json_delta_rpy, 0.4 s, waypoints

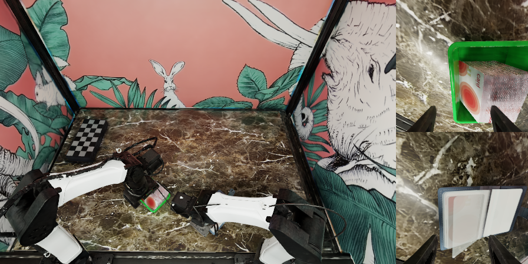R 147 -121 50, 27 -14 -95, 72 -62 30, 61. L 214 118 72, 1 -1 -100, 75 -66 2, 65. Camera -128 -75 881, 63 -1 -77, 0 -100 1

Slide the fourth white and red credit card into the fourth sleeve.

{"right": {"position": {"x": 8.0, "y": -4.0, "z": -6.0}, "rotation": {"roll": -0.3, "pitch": -3.1, "yaw": -2.0}, "grip": 0.66}, "left": {"position": {"x": -0.5, "y": 0.5, "z": -9.8}, "rotation": {"roll": 0.5, "pitch": 1.1, "yaw": 0.1}}}
